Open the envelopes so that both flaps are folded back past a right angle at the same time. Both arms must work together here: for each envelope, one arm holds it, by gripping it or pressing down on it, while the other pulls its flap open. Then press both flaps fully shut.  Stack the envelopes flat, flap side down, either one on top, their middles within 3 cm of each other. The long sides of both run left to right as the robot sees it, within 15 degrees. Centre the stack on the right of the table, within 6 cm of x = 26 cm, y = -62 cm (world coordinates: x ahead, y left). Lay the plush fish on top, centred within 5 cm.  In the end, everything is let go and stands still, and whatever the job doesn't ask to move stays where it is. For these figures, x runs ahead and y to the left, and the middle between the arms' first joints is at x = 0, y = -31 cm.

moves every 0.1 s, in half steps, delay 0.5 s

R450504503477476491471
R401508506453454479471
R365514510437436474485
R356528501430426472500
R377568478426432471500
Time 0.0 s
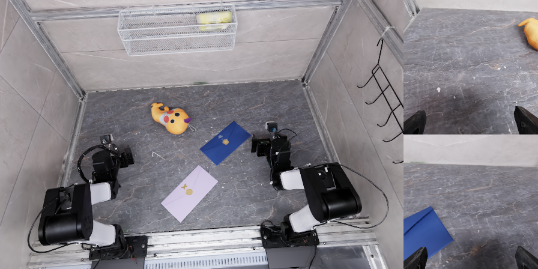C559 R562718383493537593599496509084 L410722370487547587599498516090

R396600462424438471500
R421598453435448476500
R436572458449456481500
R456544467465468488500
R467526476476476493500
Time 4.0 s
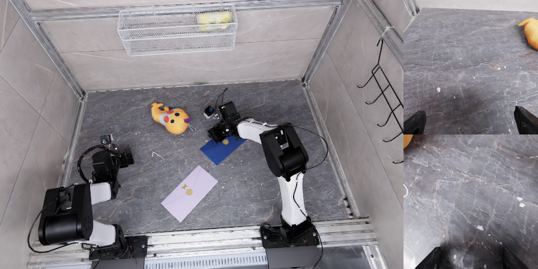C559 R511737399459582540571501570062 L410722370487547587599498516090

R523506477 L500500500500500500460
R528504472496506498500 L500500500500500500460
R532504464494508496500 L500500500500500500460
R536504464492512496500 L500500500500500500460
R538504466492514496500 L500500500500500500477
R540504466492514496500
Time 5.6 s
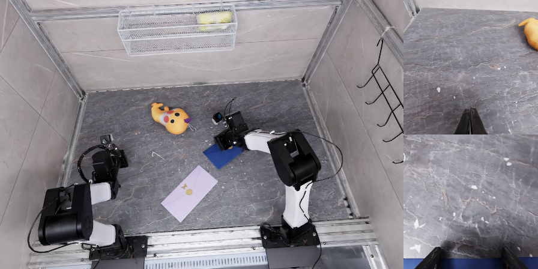C559 R519737390464580547580501560062 L410722370487547587599498516000

R512480499492504496500
R512458499492504496500
R512436499492504496500
R510428501
R503420508
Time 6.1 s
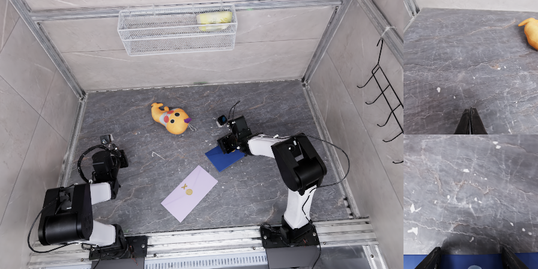C559 R522737387466581549583501556062 L410722370487547587599498516000

R497422522512500505500 L556494497493516514500
R490424531517500509500 L611490493486534529500
R488428535519500509500 L653484491481548541500
R488430537519500509500 L653480489481548549500
R492406540511512513500 L643486493481546555500
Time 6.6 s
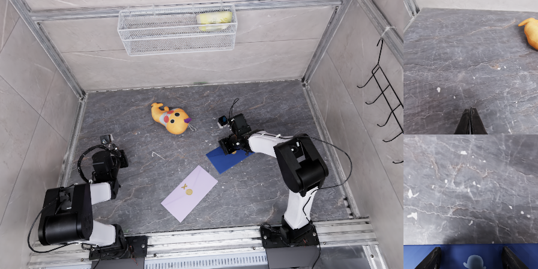C559 R525736382473588540584502554062 L410722370487547587599498516000

R495382544505526516500 L639496491482546559500
R507382545485556519500 L635504488484546561500
R520408529463578522500 L637514488484548563500
R533448514447598519500 L637518490488548563500
R544490501435608514500 L639516493492552564500
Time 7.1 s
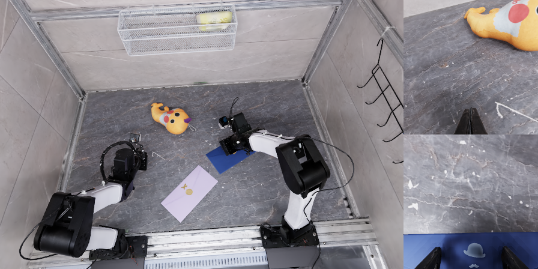C559 R526735381474589538585502553062 L441720369506554584597517482000

R549524489429614508500 L639518493496554564500
R549530485430618502500 L641520495498556564500
R549530487438618496500 L639524495502556564500
R547532489444618491500 L639528495504558564500
R545542485451608485500 L623532494506554559500
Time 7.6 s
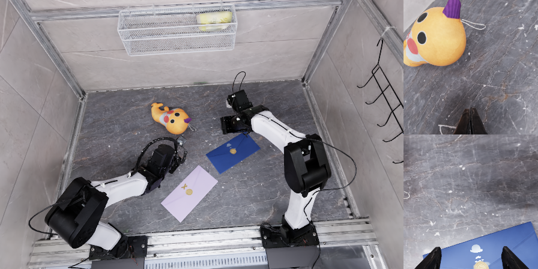C559 R528717392481593532598519501062 L478721366517564575568547444000

R541550484455600481500 L609532495507550555500
R533548482467572484500 L582526497507540547500
R527542484479550487500 L568520500506534540500
R521528485489528491500 L544514501504524530500
R514522495494516494500 L526512502503518522500
